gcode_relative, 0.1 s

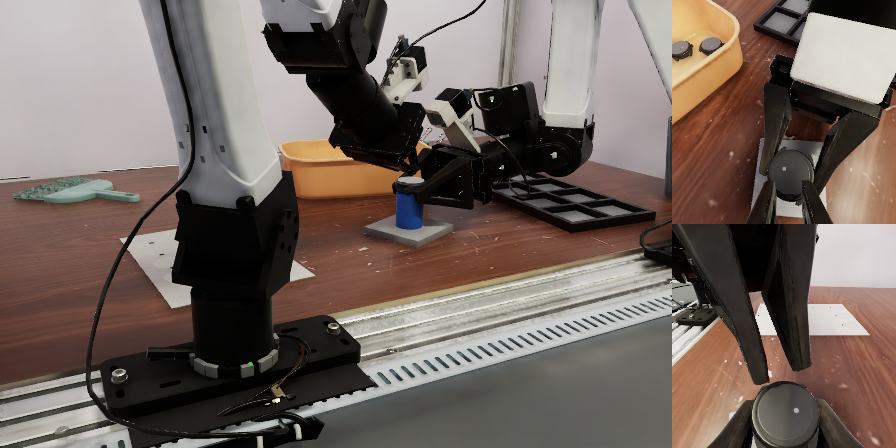R 220 3 57, -8 98 -16, 100 8 0, 39. L 212 23 97, 36 -67 -65, -88 -47 -1, 18. Camera -429 419 266, 86 -41 -32, -43 -90 0

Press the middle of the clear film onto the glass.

T1 G91 G1 X0.0 Y0.0 Z0.0 A0.0 B0.0 C0.0 S33.7
T2 G91 G1 X3.6 Y-4.5 Z5.4 A-1.4 B-1.1 C0.4 S11.6
